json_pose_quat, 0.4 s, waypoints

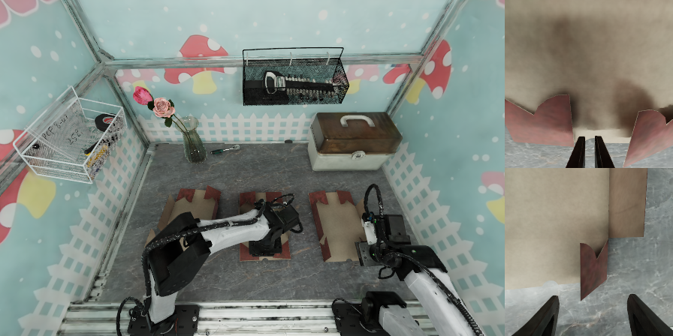R 172 -340 83, 36 -20 -91, 3 -97 22, 63. L 187 2 31, -1 1 -100, 3 -100 -1, 8. Camera -52 41 797, 62 0 -78, -1 -100 0
{"right": {"position": [0.172, -0.340, 0.083], "rotation": [0.109, 0.977, 0.034, 0.178], "gripper": 0.063}, "left": {"position": [0.187, 0.002, 0.031], "rotation": [0.007, -1.000, -0.013, 0.007], "gripper": 0.008}}

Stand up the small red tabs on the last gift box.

{"right": {"position": [0.178, -0.359, 0.030], "rotation": [0.126, 0.973, 0.044, 0.188], "gripper": 0.062}, "left": {"position": [0.190, -0.003, 0.013], "rotation": [0.000, -1.000, -0.014, 0.002]}}
